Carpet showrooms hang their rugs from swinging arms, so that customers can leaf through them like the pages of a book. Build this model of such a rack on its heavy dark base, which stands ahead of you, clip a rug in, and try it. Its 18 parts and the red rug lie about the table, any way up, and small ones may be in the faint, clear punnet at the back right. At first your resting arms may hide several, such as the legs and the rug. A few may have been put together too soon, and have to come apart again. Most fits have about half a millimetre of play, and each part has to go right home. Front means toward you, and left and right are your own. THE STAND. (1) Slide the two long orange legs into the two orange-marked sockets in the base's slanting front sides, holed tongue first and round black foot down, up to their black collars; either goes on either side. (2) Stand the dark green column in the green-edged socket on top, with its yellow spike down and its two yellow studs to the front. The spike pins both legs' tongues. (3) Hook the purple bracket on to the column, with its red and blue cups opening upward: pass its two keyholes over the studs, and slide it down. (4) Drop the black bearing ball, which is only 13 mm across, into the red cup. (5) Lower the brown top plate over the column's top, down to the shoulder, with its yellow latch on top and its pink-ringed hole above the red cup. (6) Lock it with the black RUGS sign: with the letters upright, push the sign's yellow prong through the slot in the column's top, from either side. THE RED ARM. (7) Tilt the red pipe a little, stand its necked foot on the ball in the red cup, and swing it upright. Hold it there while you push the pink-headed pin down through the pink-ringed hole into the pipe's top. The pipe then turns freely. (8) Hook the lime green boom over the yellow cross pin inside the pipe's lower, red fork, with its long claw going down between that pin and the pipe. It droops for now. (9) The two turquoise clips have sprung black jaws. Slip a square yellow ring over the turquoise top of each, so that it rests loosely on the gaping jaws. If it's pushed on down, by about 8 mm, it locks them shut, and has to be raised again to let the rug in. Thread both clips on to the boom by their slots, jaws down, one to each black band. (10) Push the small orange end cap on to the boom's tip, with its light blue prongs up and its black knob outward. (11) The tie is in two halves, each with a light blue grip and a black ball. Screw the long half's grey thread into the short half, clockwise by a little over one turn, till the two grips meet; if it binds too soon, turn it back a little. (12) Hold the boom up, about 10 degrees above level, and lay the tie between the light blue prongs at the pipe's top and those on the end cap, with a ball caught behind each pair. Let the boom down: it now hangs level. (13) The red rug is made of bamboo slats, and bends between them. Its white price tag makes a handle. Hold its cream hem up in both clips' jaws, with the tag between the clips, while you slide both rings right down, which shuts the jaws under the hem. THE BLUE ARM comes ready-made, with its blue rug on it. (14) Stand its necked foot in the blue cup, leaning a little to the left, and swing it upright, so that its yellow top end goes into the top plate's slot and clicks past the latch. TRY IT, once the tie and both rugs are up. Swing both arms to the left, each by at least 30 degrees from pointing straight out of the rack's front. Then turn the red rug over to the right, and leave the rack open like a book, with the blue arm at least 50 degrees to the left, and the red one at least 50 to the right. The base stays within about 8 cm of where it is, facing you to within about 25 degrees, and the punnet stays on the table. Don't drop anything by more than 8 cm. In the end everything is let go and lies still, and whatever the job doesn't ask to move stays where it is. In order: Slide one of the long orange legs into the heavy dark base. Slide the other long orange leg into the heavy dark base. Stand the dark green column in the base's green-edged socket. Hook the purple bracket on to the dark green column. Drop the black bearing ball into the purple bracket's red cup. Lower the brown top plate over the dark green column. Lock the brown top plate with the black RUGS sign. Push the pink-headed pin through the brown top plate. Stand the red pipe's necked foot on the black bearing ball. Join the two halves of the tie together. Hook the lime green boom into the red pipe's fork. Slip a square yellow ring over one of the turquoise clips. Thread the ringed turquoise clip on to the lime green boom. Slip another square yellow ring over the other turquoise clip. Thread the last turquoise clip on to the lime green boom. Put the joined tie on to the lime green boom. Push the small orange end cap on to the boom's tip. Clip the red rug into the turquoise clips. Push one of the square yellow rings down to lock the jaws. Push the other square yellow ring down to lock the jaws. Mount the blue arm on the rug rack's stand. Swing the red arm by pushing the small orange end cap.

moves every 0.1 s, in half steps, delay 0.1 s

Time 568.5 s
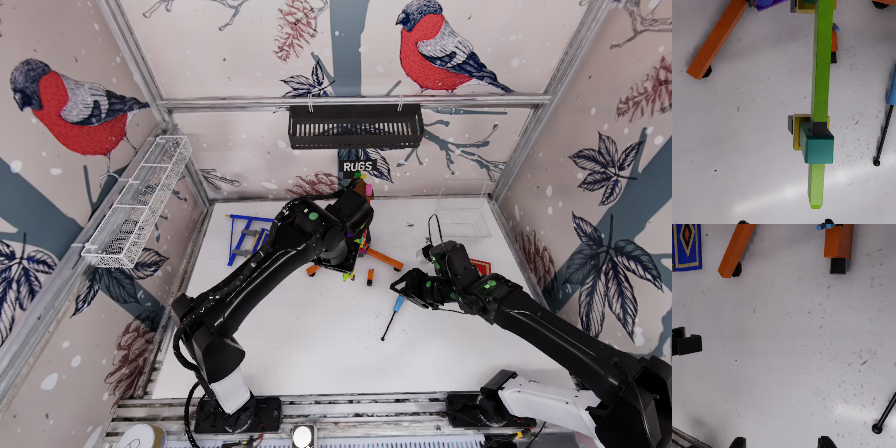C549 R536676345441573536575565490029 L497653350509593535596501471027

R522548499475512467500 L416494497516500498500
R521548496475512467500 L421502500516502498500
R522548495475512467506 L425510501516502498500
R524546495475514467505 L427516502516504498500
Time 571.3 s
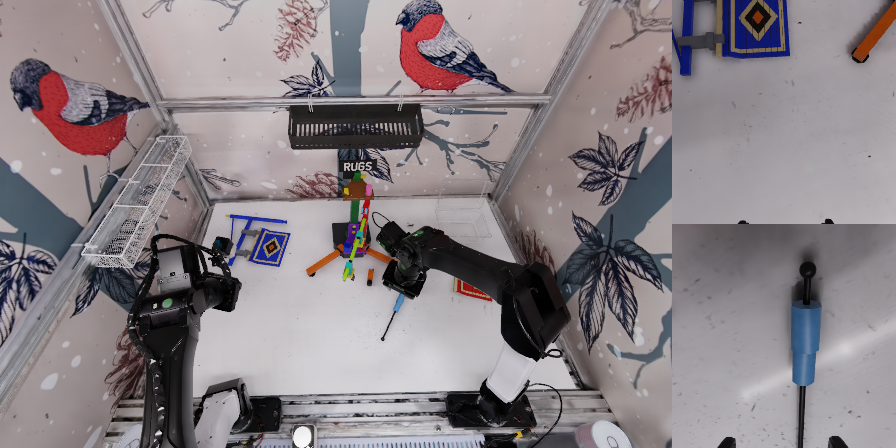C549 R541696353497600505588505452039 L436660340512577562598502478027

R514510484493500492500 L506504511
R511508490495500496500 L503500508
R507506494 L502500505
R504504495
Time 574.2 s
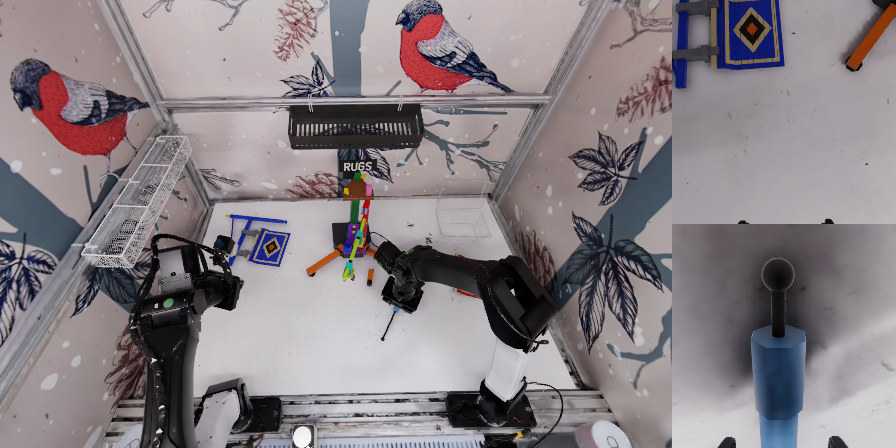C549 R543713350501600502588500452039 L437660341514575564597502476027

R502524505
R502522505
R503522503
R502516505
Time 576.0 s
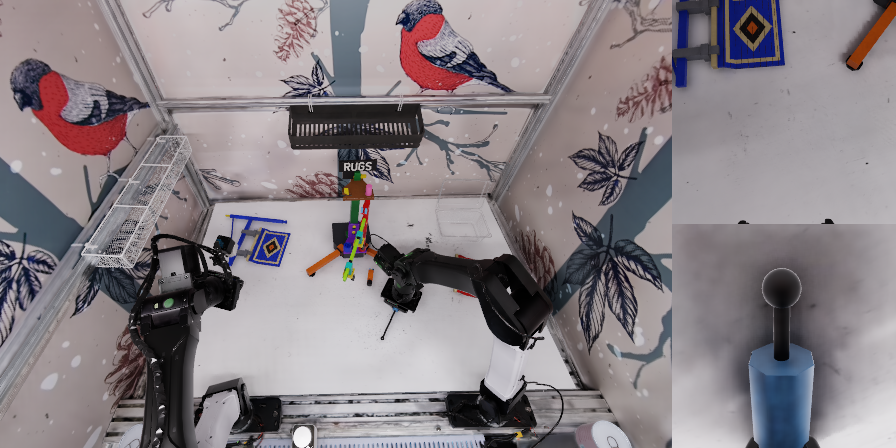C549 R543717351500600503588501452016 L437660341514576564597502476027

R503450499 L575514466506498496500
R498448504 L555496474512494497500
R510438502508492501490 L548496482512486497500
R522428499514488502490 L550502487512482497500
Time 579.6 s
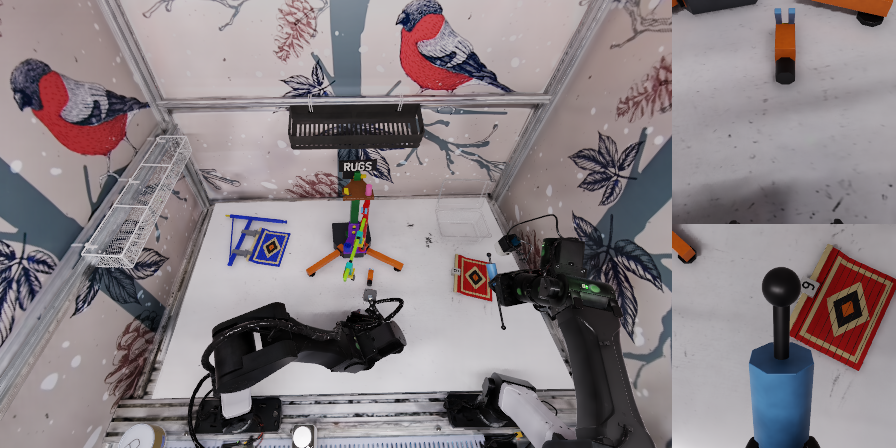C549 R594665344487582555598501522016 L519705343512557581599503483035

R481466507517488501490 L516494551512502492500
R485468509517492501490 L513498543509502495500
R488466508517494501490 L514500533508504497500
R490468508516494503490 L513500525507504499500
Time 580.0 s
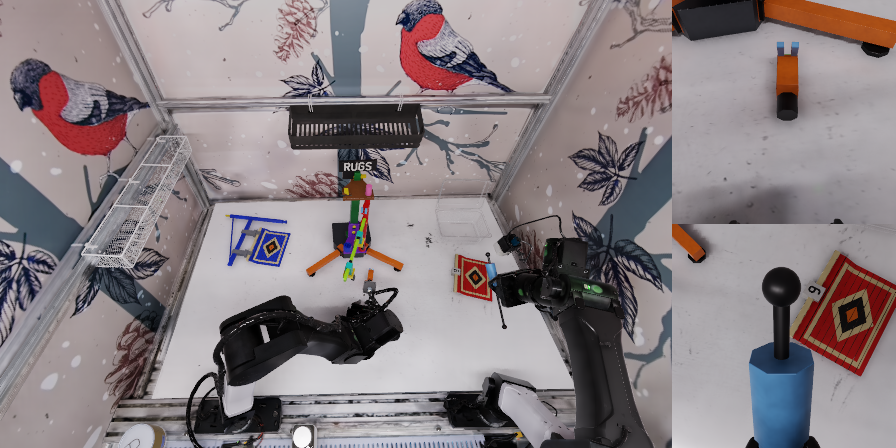C549 R593664343485582556597501525016 L519705350513554584599501484035

R491472509514496502490 L512502523505502498500
R495478511511496500490 L510502522
R498486510506498501490 L508502521505502498500
R501492507 L510500522505502498500
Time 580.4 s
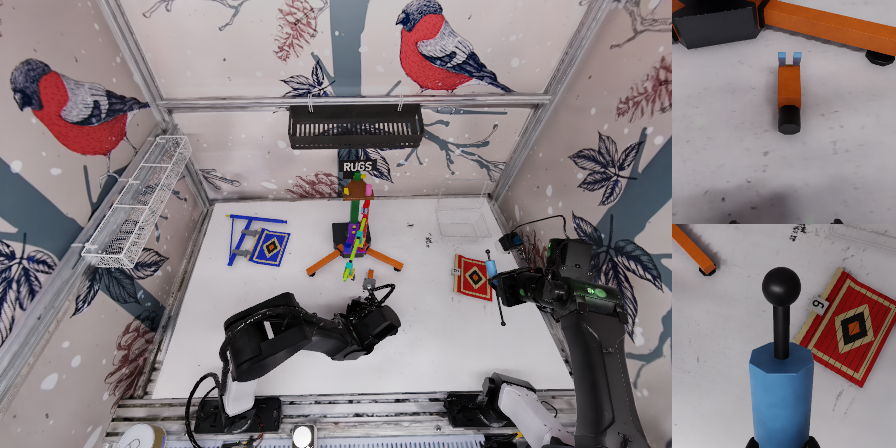C549 R592661344483579559596500528016 L519706354513552584599502484035

R502498505 L511498518505502498500
L510498511
L510496507
L511496505
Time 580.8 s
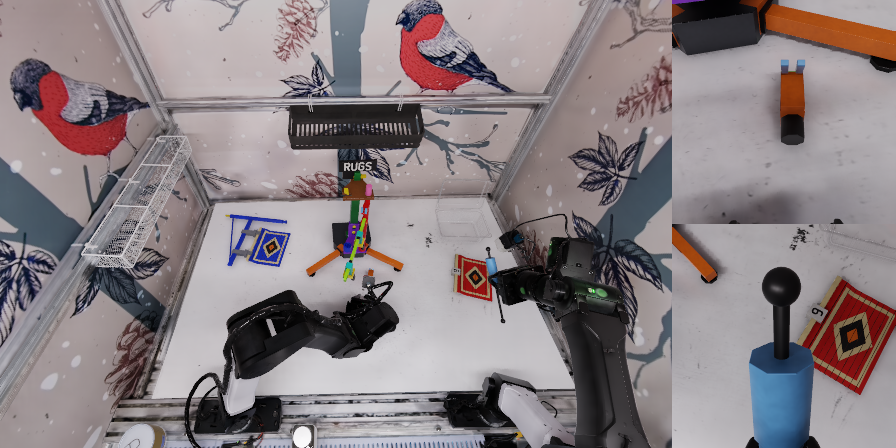C549 R592660344482577561596500528016 L519706355513552585599502484035

L511496505
L509498504
L509498504
L507494503
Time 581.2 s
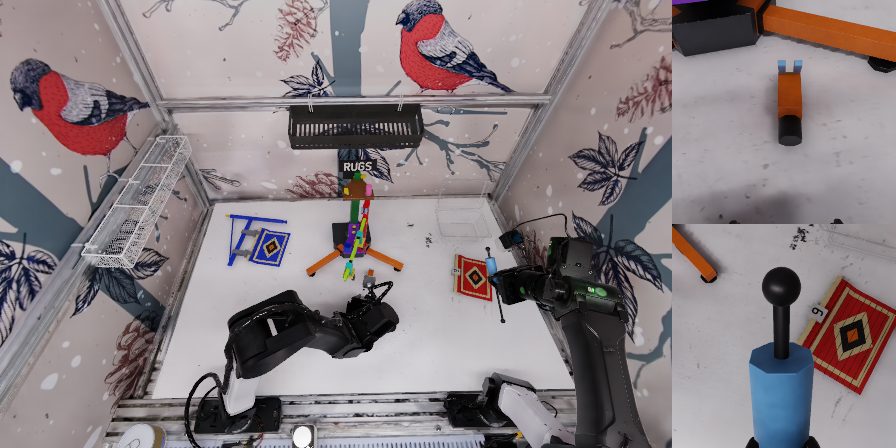C549 R592660345482578561596500528016 L520707356514551585599502483035

L507492503
L505494502
L502496501
hold
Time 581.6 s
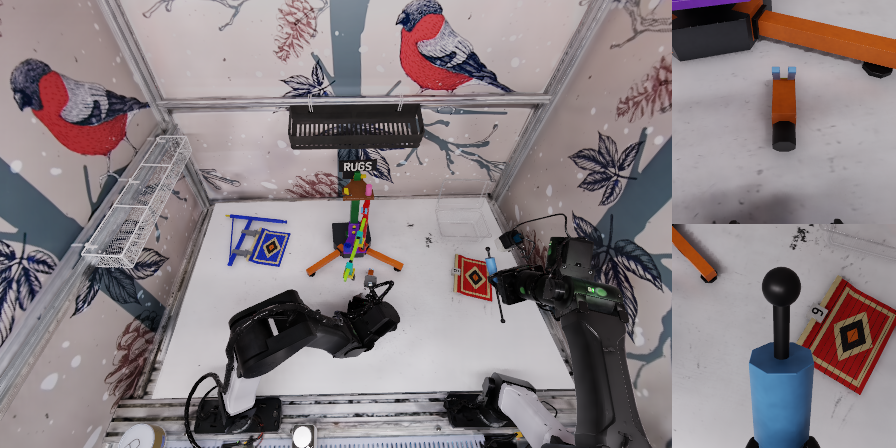C549 R592660345482578560596500528016 L521706356514550585599501483035

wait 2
L503514523
L505526546
L509536563
L510534561
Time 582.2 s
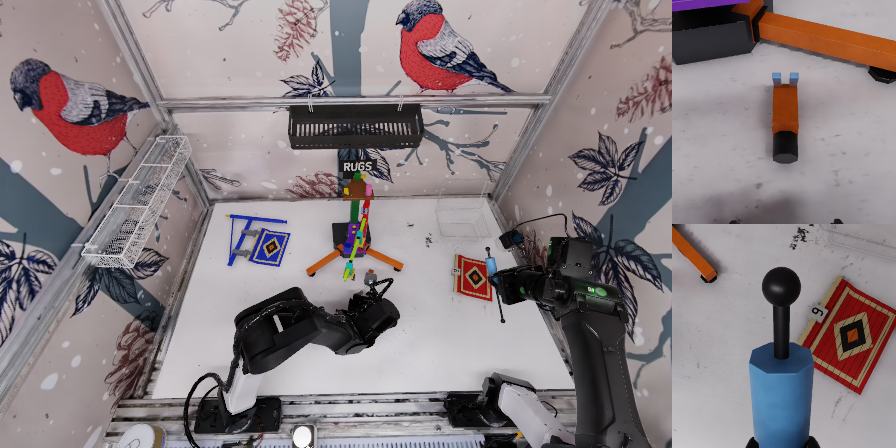C549 R592660345482578560596500528016 L521709360513550585599502484035

L515520544
L518514534502504496500
L518510528502504496500
L514512528
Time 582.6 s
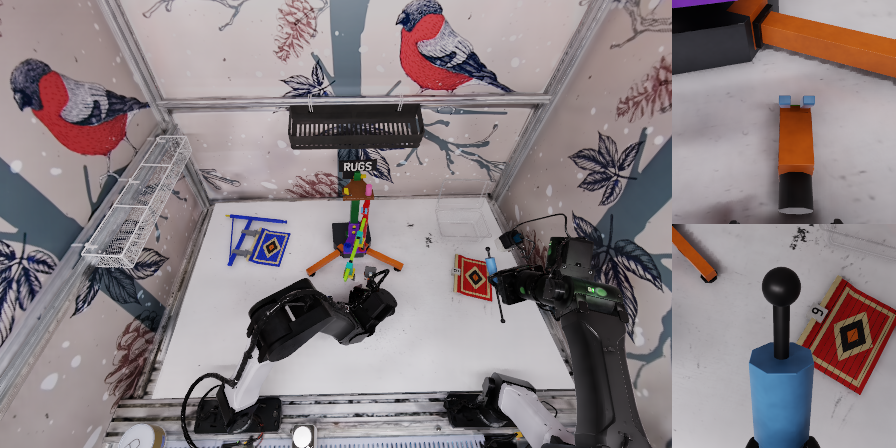C549 R592660345482578560596500528016 L522713368512550586599502485035

L507512523
L506512520
L508510517
L509510515
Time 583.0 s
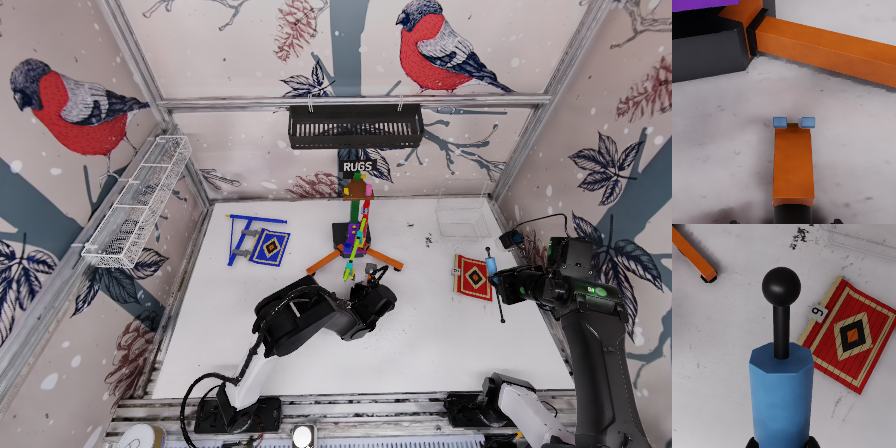C549 R592660345482578560596500528016 L523715371512550586599502484035

L506508511
L503506508
L502504505
L503504503
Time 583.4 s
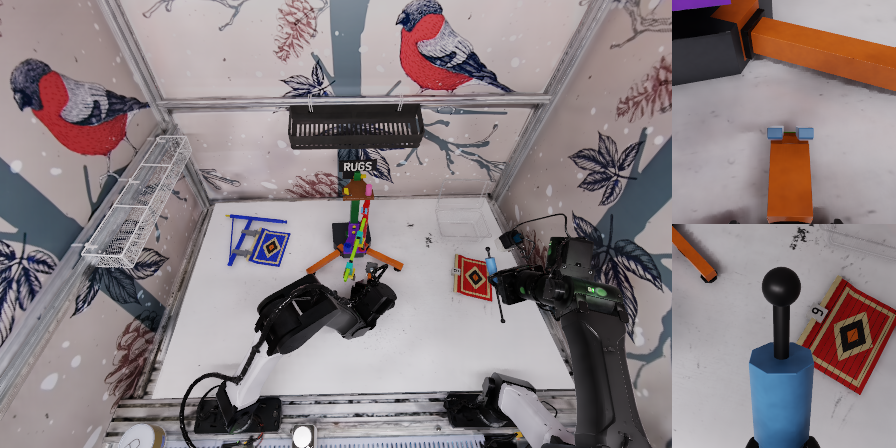C549 R592660345482578560596500528016 L523716373513550586599502484035

L504504502
L504502500
L503500497499502497465
L502500495498502499465
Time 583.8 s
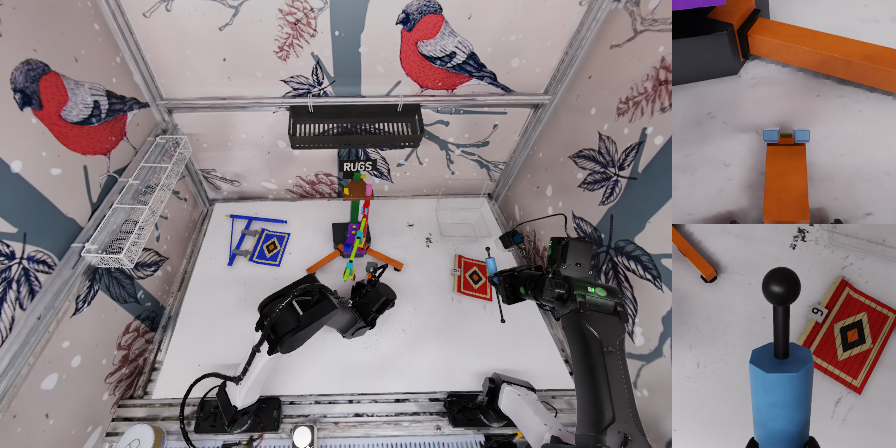C549 R592660345482578560596500528016 L524716373514550586599501484025

L501500494498502499485
L500500496500500500485
L500500496500500500484
L500500496
L500500496
L500500496
L498500495
L497500497
L496500498
L496500498
L496500498
hold
L496500498
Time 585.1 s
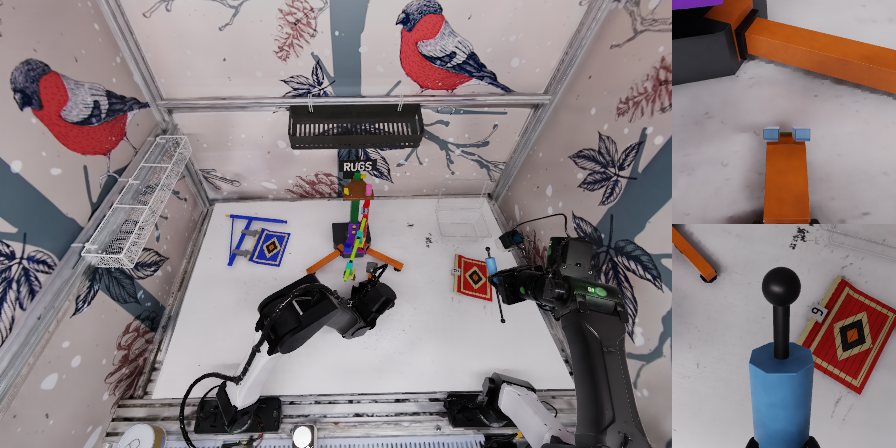C549 R592660345482578560596500528016 L524716373514550586599501483016

hold
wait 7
L496478480
L496456461
L516434455507508503490
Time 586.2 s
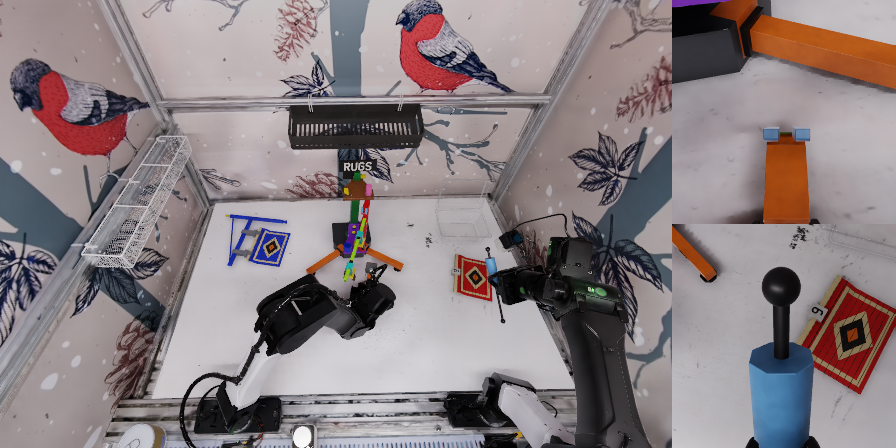C549 R592660345482578560596500528016 L522715372513551585599502483016

L545416459517514501490
L554420472523516502490
L556424477526518505490
L561420481530520507490
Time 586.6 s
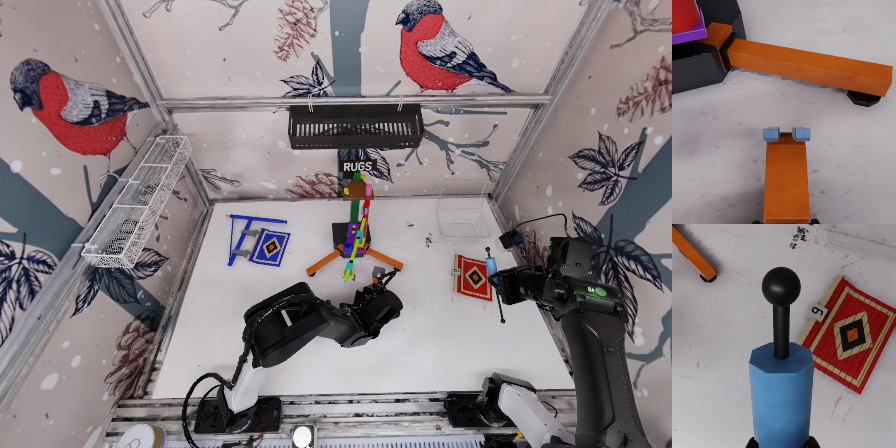C549 R592660345482578560596500528016 L527707364518547586597506476016

L566412484531522503490
L572400482535522500490
L577390480537522497490
L580384479537522497490
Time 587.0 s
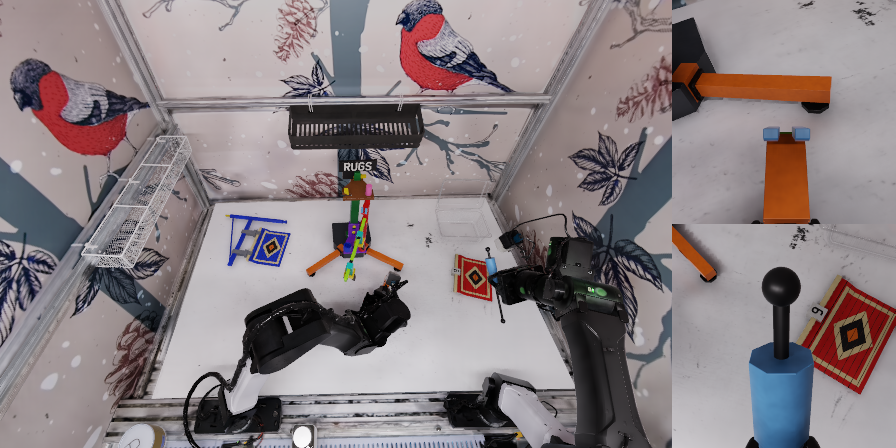C549 R592660345482578560596500528016 L534701359525540588593517466016

L580378474537522495490
L574376472537520495490
L572376467537520495490
L556396477530514492490
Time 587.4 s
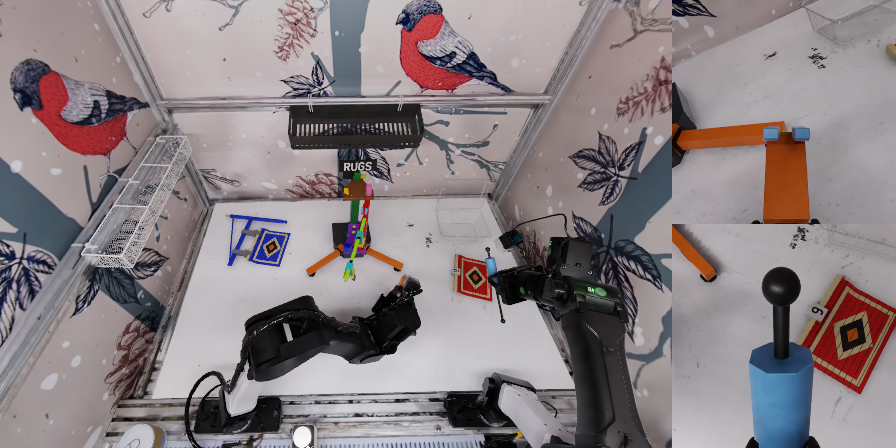C549 R592660345482578560596500528016 L543691354534530589587526458016

L552394473530514492490
L550390468530514492490
L556380457532516492490
L551390466527514488490
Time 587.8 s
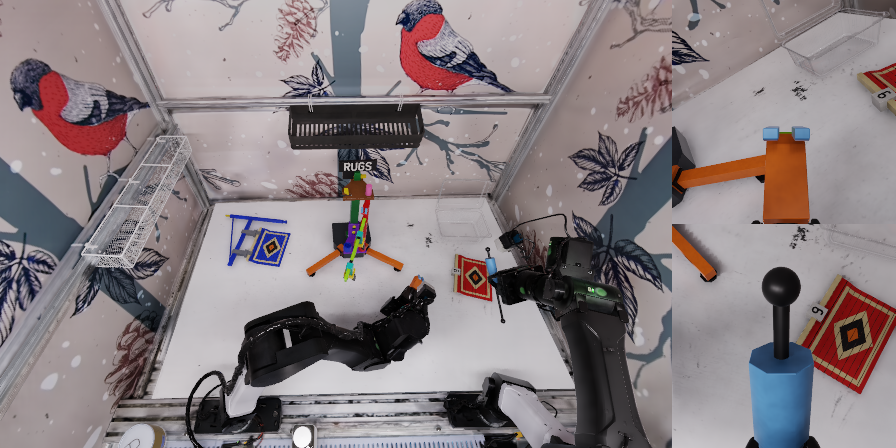C549 R592660345482578560596500528016 L549683348540521589582535455016

L547388464527512488490
L542390460526512490490
L545384448528514491490
L539394456523512488490
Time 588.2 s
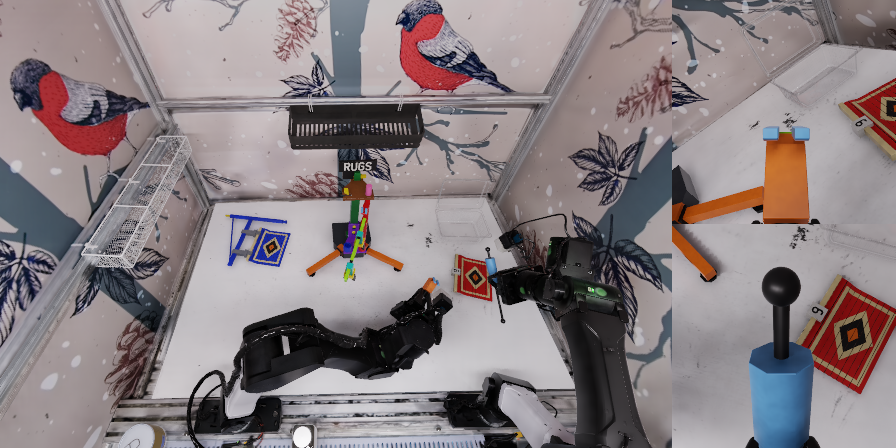C549 R592660345482578560596500528016 L555675342546514588577543453016

L536390455523512488490
L533390451522512490490
L534386439524514491490
L529398450518512489490
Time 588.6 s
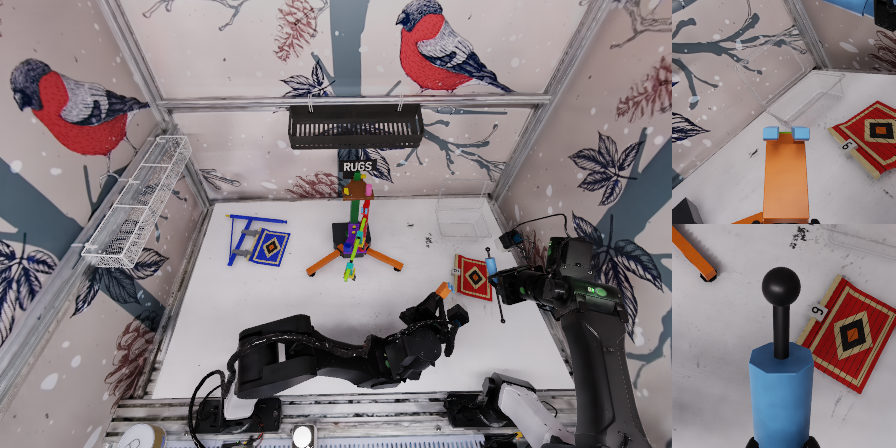C549 R592660345482578560596500528016 L559666334551508586573549452016

L526398448518512490490
L521400444514512493490
L522396431513516495490
L520410441511514494490
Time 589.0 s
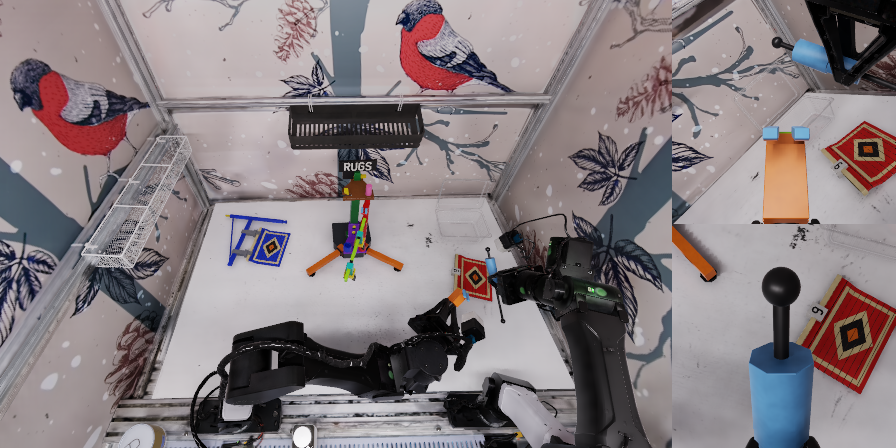C549 R592660345482578560596500528016 L562658325556503582568554451016

L506426437499516502490
L495444432491518511490
L494454440489516510490
R476494496500500515490 L476472452476512509490
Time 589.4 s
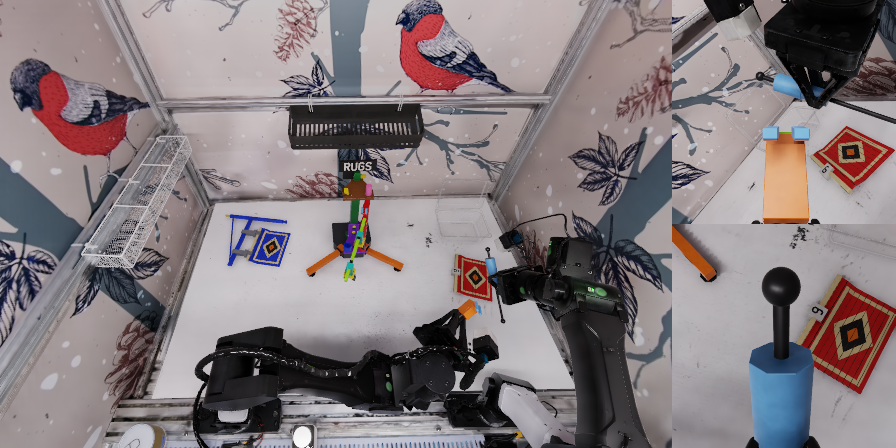C549 R592660345482578560596500528016 L562651315562507578560559446016

R452488489497498531490 L459504469466506513490
R436482487496498542490 L442528483459500514490
R426478484498496549490 L433536488455496513490
R436478487498498543490 L447532491462496507490
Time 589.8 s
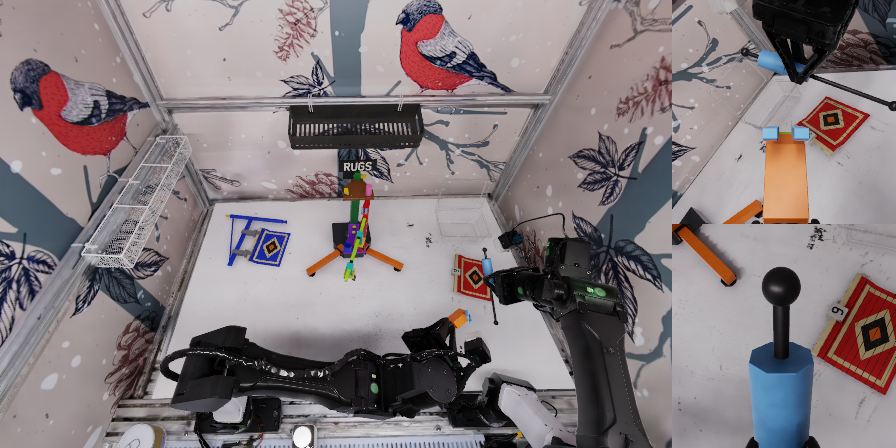C549 R588660344474576559596511527016 L554651312562523575555556438016

R437478485498498543490 L441536495462492507490
R436478487497498545490 L435540499462488507490
R438480487496496542490 L436538500464486506490
R440476488498498543490 L430536506465482504490
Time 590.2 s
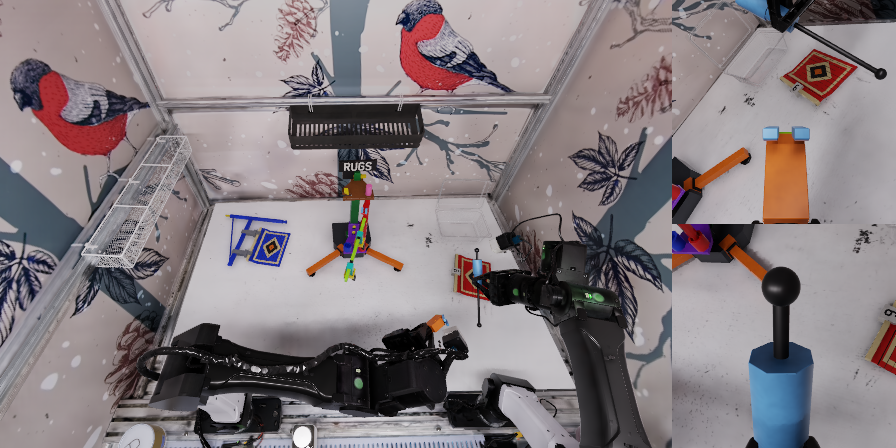C549 R580658341461571558592529527016 L544656311556539573555549432016

R440472493500498544490 L423536509466478502490
R442470493501498542490 L423536511469476501490
R441466495503498543490 L420532512472472498490
R440466497503498543490 L417528513473470497490
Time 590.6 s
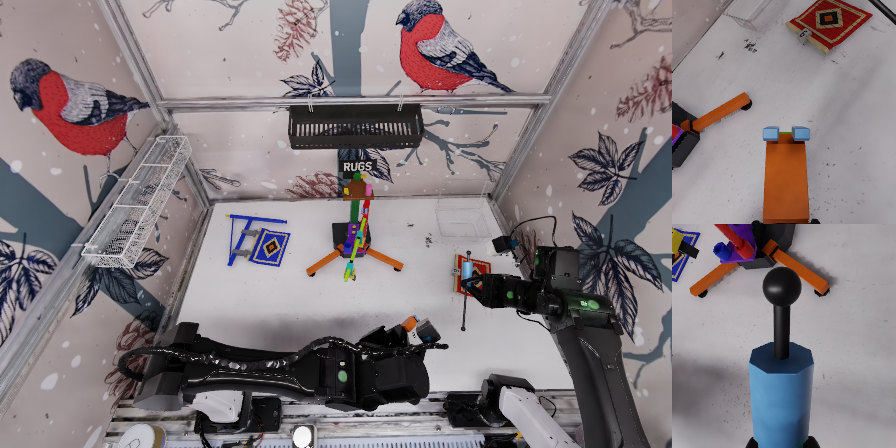C549 R572657339448565556585545526016 L532662313546551572560542432016

R443466496503498543490 L419528514473470497490
R443464496504498544490 L416524517476468494490
R442460498504498546490 L417522518478464490490
R444460499504498544490 L423520516481466489490
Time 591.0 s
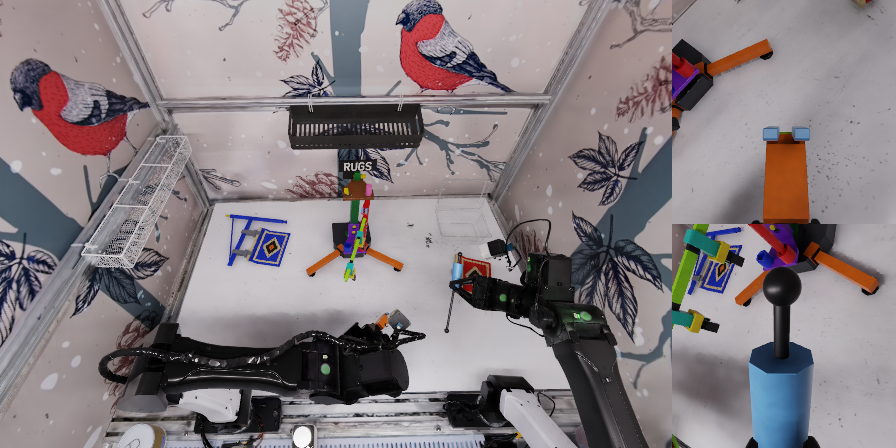C549 R564656337437555555575561525016 L518666315535559573570535438016

R441454500503498547490 L424518523486464483490
R435452497504498550490 L423516529491460476490
R450456499505500542490 L444510523495468478490
R447450500506502545490 L460496530502472470490
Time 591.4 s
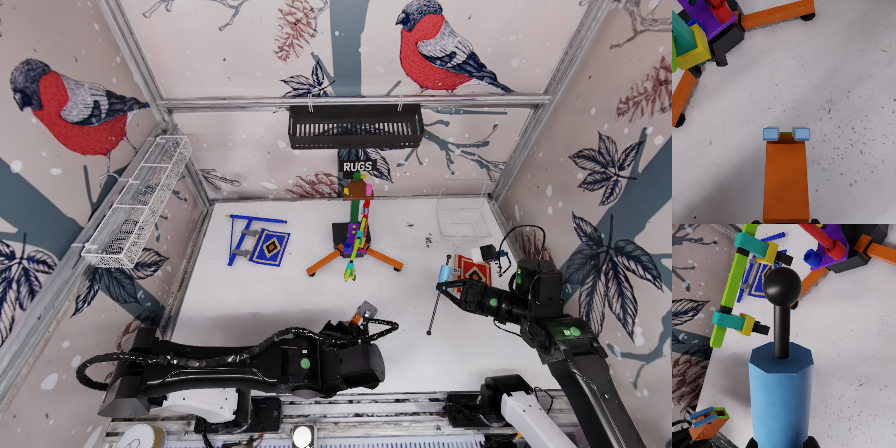C549 R555654335426543553561575525016 L504670319525563574582527449016

R446444504506504549490 L472488538510472463490
R435442499506504555490 L477480547518472455490
R439438503505506557490 L489468548524474452490
R460436511507510547490 L505462537521480459490
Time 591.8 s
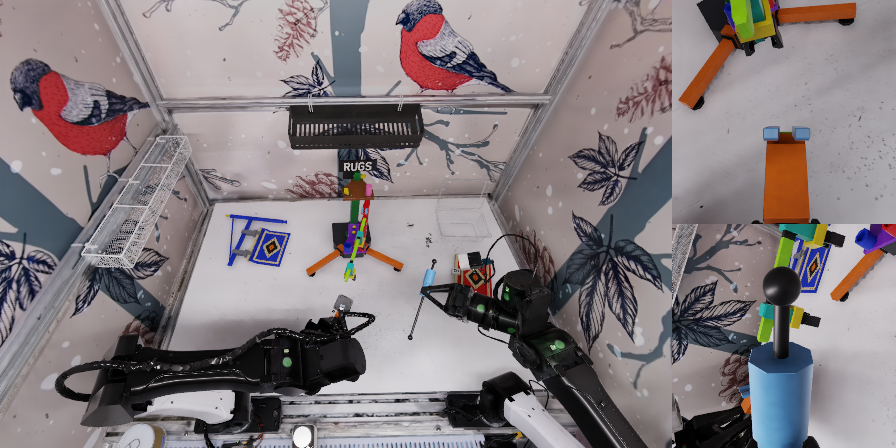C549 R545654332418529549544587523016 L497672323523557579590517461016

R469432515509512543490 L515462535518484464490
R475432513510512542490 L518464534516488470490
R472440505511508540490 L513470534514490473490
R478444505510508535490 L511472529514492478490
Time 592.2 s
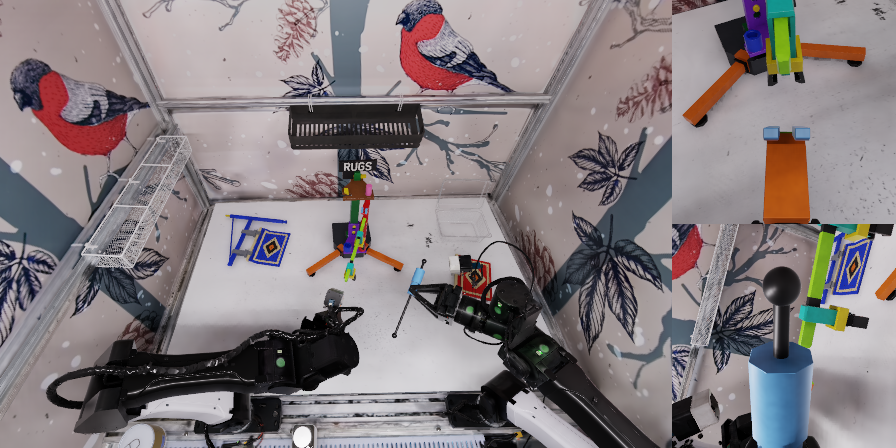C549 R538651331414516549529593521016 L496671328524549584594508468016

R483444508510510531490 L514472526512496483490
R488446508511508529490 L516476523510498487490
R488452508510508526490 L516478523507498490490
R489458506508506526490 L517482521506500492490
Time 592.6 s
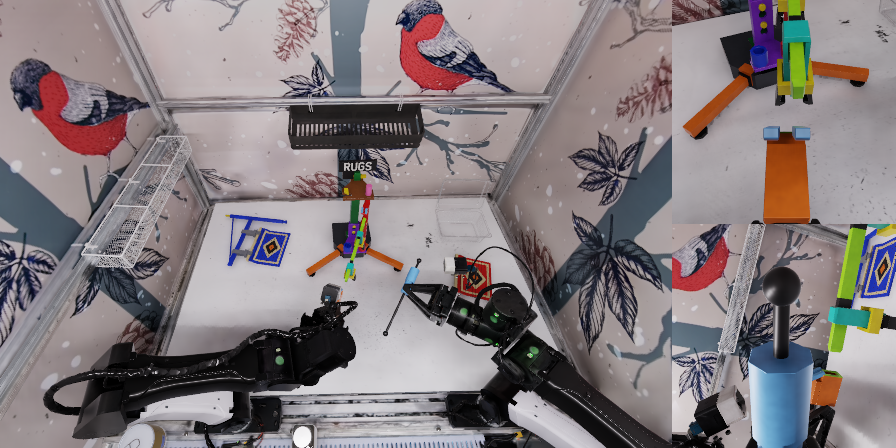C549 R535648331414506551519596521016 L496669331525544586596504471016

R486458502506506525490 L519486522505500494490
R492458503508506521490 L519490517502502495490
R498460504510506518490 L519494511
R504462506509506515490 L517492506502504496490
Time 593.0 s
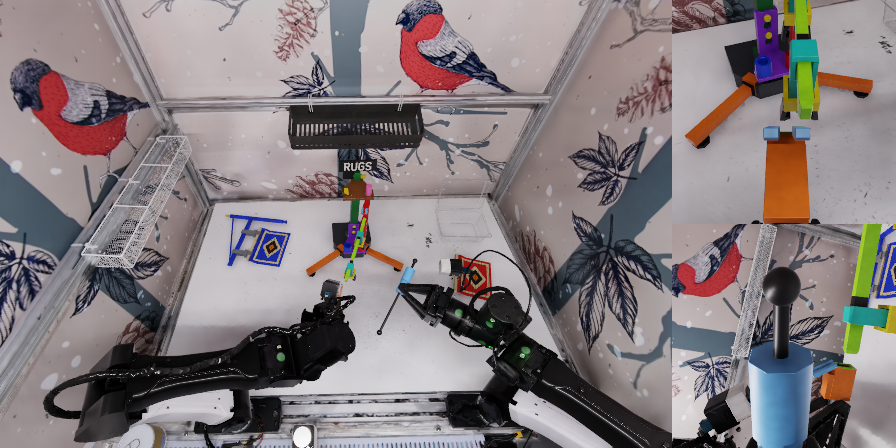C549 R532647331414501551513597520016 L497668333524543587596503472016

R503468503508504512490 L517492506
R502472501508502510490 L515492505
R502474501507502510490 L515494505
R500478500506502507490 L514494504
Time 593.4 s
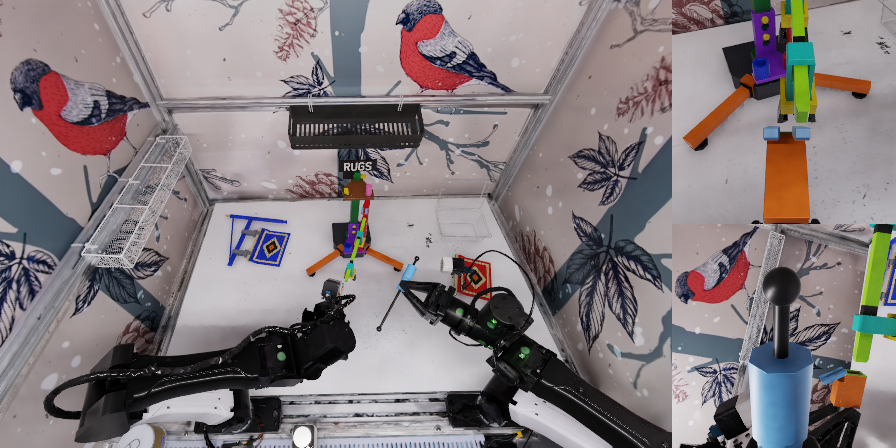C549 R533645332415498553511597522016 L497668333525542587596503472016

R500484500505500504490 L510494502
R500490500 L505492502
R500494500 L504494502
L502494501
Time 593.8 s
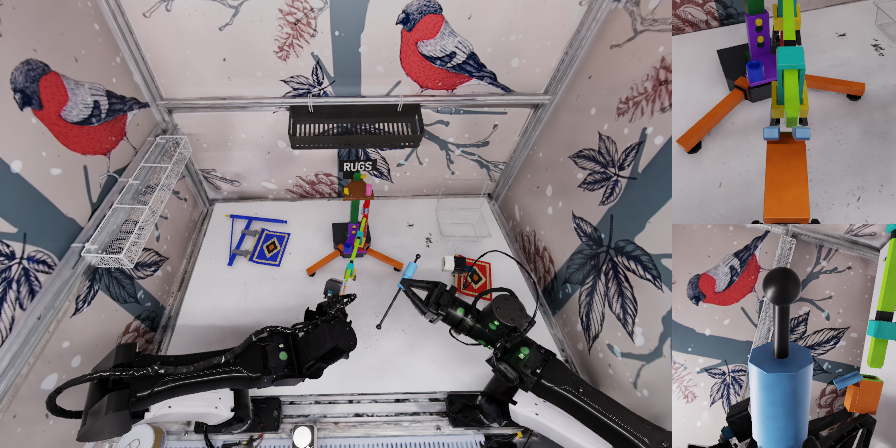C549 R533643331415495553509597524016 L498668334526542587596502471016

L502494501
L502496501
L502496501
L502496501
L502494501
L500496500
hold
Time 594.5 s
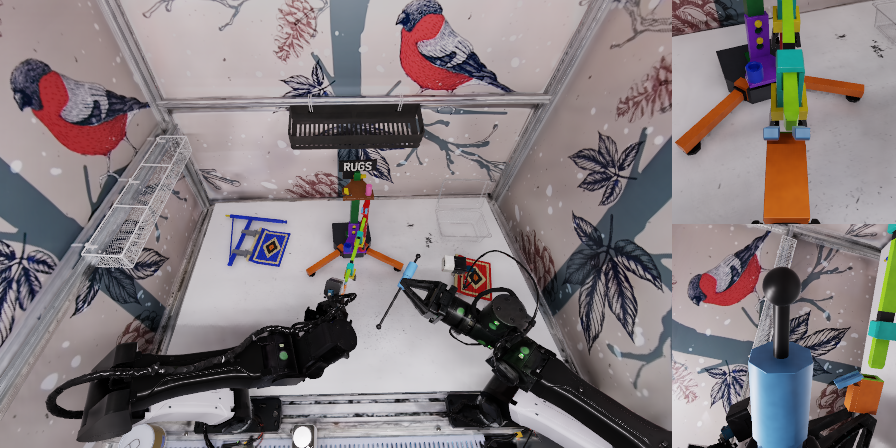C549 R533643331415494553508597524016 L499668334526542587596502471016

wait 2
L502502501
L508502501503498499490
L509504504504496500490
L511504505506494501490
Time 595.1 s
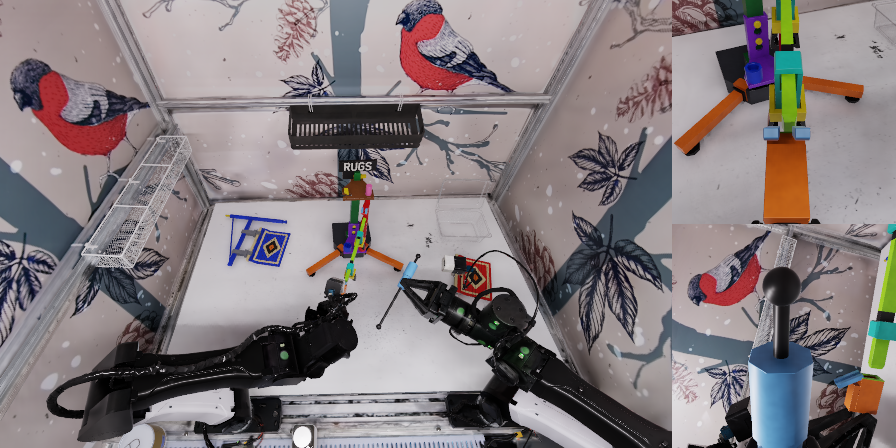C549 R533643331415494553508597524016 L499668334526542587596502471016

L506498505505494498490
L502494505505496498490
L501490503504496495490
L499490502503496497490
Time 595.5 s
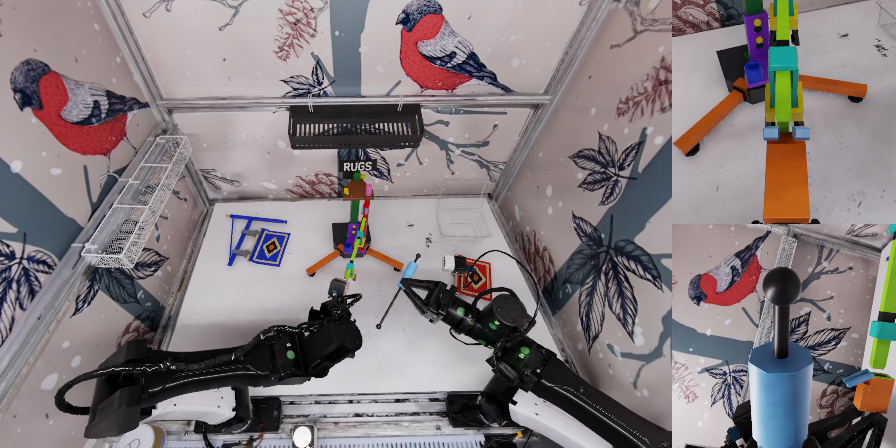C549 R533643331415494553508597524016 L500669335524541588596503472016

L500492500
L497492501
L498496499
hold
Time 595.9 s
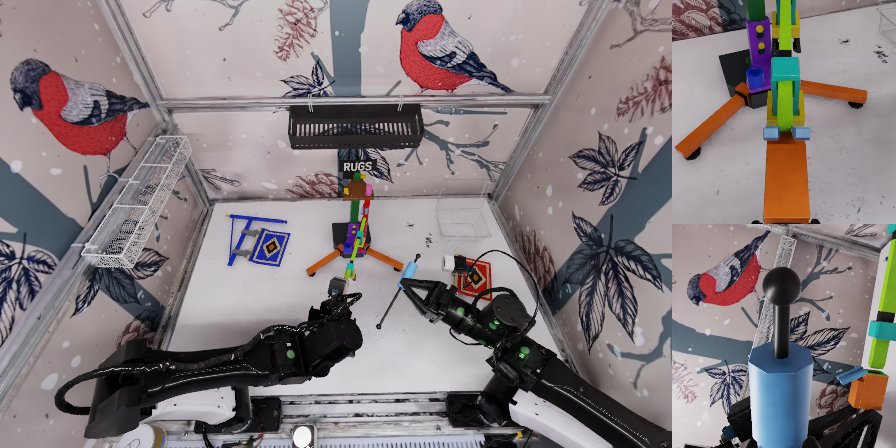C549 R533643331415495553509597524016 L500668335524540588596503473016

hold
hold
hold
hold
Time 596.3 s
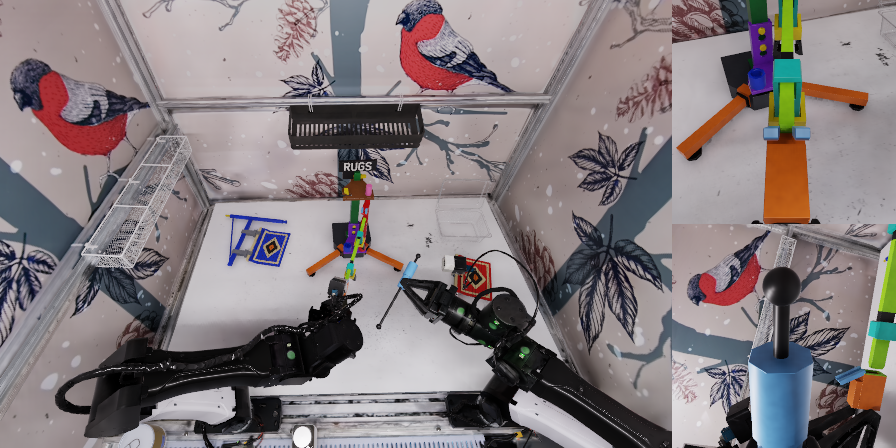C549 R533643331415495553509597524016 L500668335523539589596503474016

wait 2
L498502504
L499502508
L500502511502502501490
L503502512
L505502513
